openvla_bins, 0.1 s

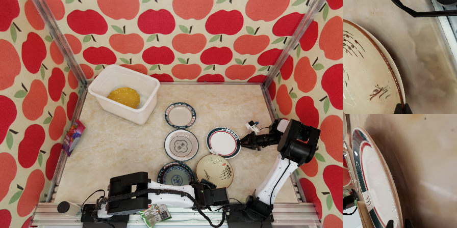R 356 154 1005, -83 22 51, 55 49 68, 14. L 159 335 862, 30 14 94, -41 91 0, 5. Camera 946, 1 -54 -84

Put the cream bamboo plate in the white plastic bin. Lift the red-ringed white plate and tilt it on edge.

128 127 127 128 128 128 0 125 124 125 127 126 128 0
